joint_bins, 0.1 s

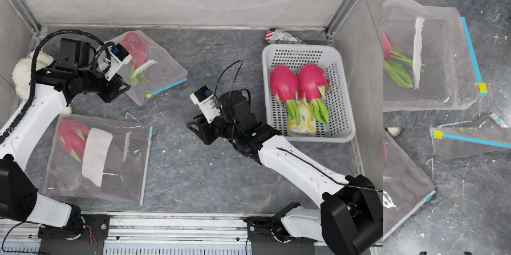R joints 34 79 45 -7 -22 4, 284 -41 141, 37 70 -61, 70 -65 -31, 29. L joints -10 91 73 -38 23 27, 390 169 179, 44 -48 -76, -71 -70 3, 34. Camera -49 -31 909, 38 0 -92, 1 -100 1

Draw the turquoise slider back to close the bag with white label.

128 128 128 128 128 128 82 127 117 119 127 126 125 97
